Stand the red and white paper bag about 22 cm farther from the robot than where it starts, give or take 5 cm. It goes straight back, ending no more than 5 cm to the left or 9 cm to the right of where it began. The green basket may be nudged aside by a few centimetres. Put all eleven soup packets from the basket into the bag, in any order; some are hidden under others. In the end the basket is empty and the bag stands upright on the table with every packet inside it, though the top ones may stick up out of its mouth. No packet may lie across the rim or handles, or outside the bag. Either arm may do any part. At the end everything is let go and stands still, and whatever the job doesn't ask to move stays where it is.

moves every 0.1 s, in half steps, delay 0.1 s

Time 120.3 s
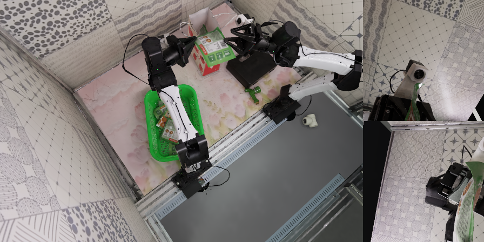C572 R536645378404471495471595492029 L511651379576503565478407530002

R491520502497498493483
R500502502 L494502499
L494502499
L494502499
L494502499
L494502499
L494502499
L496502499
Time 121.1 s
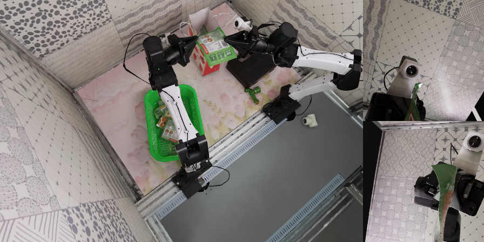C572 R535648378404474494475596491000 L511650379577502564478407530002

L496502499
L496502499
L496502499
hold
hold
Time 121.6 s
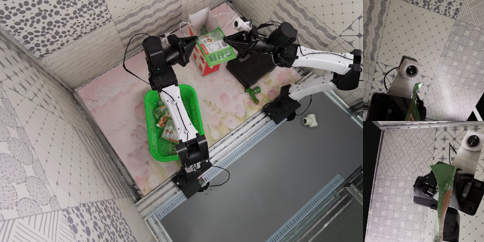C572 R535649378404475494475596490000 L511650379577502564478407529002

R502498500500502502540
R502496502500502502540
R522508503500502498527
R536534504498500491500
R549554502498500500500
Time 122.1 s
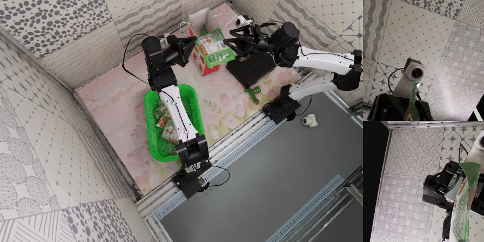C572 R537646378405470494471595491039 L511651379576503564479407529002

R549568498496500507500
R540568494497500522500
R546508493501502551500 L502506502
R559444492510506580500 L498514508
R565416493515508595500 L496516507
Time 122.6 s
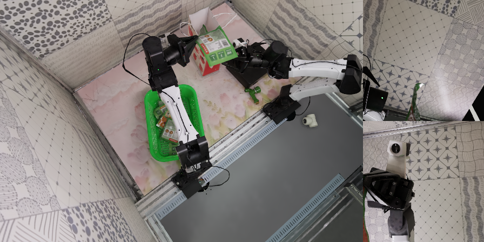C572 R541680378401485495487597482040 L511648378577501564477408530002

R563386493516510587500 L496516507
R563362493516510579500 L494516507
R561350492516508571500 L496514507
R554358495513508562500 L496514507
R548378496512506552500 L496514507495498497499
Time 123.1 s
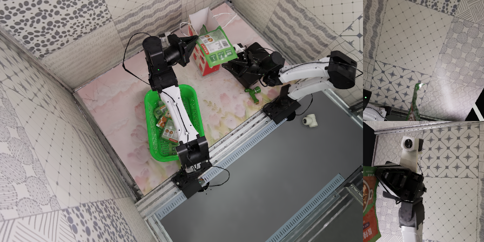C572 R543682378405468495469594484040 L511648378577502564479406528002

R544390497509508545500 L497514505495498497499
R539398498509506543500 L497514505495498497499
R537404498508506539500 L497508503
R532416494509504535500
R526434493508502528500
